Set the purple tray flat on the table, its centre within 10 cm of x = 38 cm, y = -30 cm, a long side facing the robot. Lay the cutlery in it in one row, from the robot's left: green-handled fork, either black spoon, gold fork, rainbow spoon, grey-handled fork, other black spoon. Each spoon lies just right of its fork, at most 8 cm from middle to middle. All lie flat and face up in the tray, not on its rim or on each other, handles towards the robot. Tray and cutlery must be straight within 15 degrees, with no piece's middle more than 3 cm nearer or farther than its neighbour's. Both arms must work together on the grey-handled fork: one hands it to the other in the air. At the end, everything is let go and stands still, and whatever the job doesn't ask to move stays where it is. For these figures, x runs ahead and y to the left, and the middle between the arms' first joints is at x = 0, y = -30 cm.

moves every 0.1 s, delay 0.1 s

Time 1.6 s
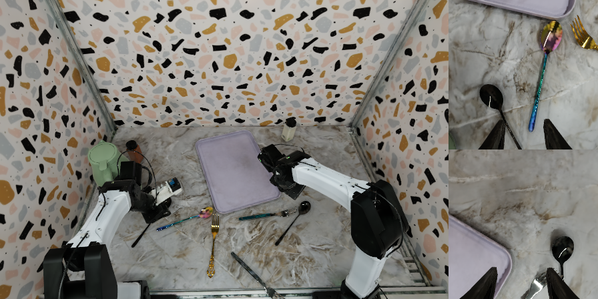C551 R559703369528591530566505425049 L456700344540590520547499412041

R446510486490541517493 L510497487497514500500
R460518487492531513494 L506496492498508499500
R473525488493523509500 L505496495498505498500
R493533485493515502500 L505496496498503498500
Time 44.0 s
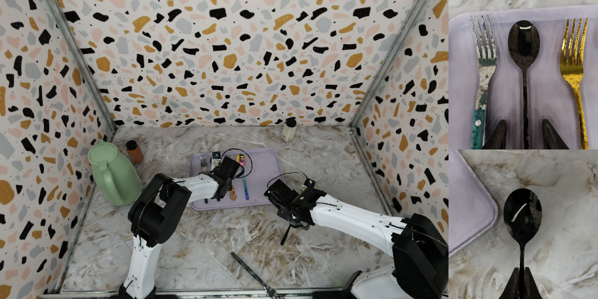C551 R564706352520588543590502455004 L495719387494577563599500510040

R465504585497459500497 L508468480494511501500
R464505585497459501497 L516454475494519499500
R464504586499462502497 L523455462492532498500
R465503587501465503497 L528465447489543498500
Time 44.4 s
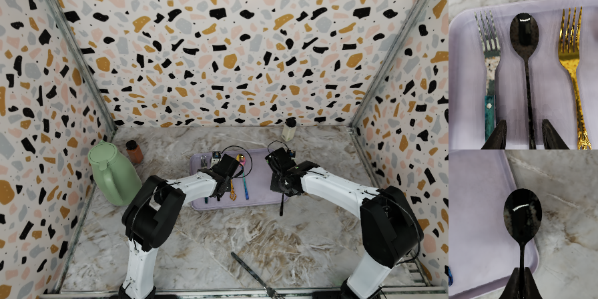C551 R556706380506589545599500486004 L496711382500582558600501499040

R469510573503472503497 L527483432485552502500
R473518558503478504497 L526496423482557505500
R480534529500484503497 L526499422483559507500
R484545513498489503497 L527496423484560508500
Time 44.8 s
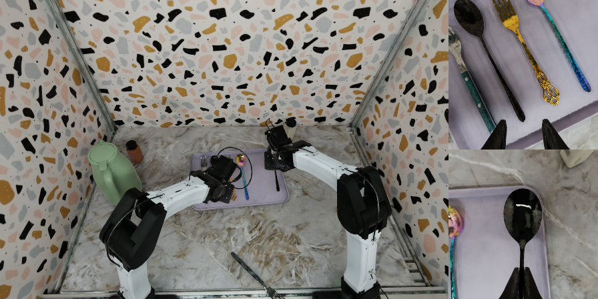C551 R551708401496588548600501505004 L502708363520590538588501453040

R487541504498492503497 L526493424486560509500
R489536501498494503497 L524492425487560511500
R491531500498496503497 L525487429490560511500
R492528499498496503497 L525485432492560511500
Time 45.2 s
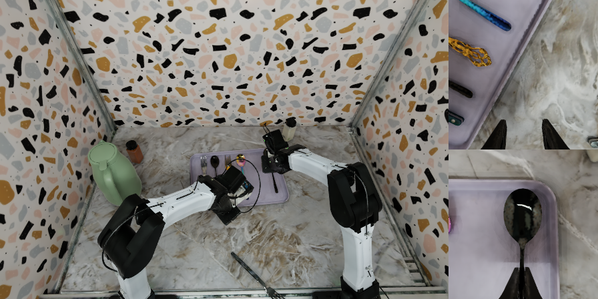C551 R550716402495588547600501509004 L510709341521597512549500413040

R492524498498497503497 L524489433494559513500
R493522497498497503497 L521494432495558516500
R493519498498497503497 L519497433497558517500
R493518497498497503497 L518497436500557518500
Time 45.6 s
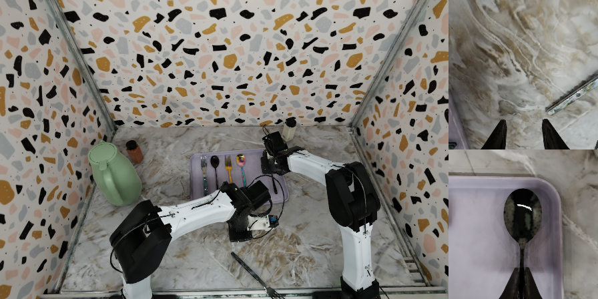C551 R549717402495588547600501510004 L522706318508600497485499401040

R493518497497497503497 L521496440504553514500
R493518497497497503497 L526497443506550511500
R494516497497497502497 L522506455505540507500
R496511497 L519515466504530504500
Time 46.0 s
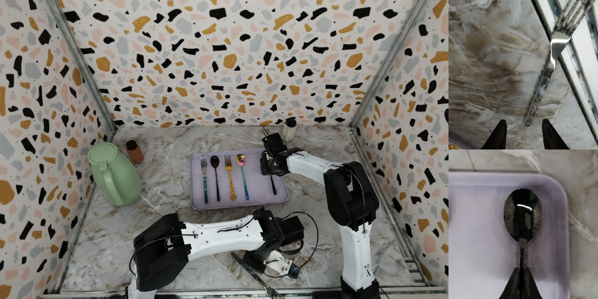C551 R548721401493589545599502511004 L531707301498600502443500418040

R497503499 L505527481502518504500
R498501499 L497535493501510504500
L494533497500505503500
L496526497499504502500
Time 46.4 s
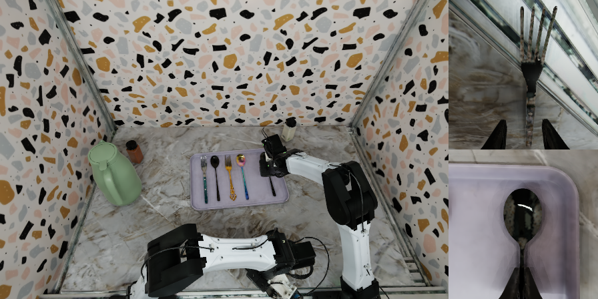C551 R547722401491589545599504512004 L531716296492600504432498426040

L500517497499503500500
L500512497
L499508497
L498506496
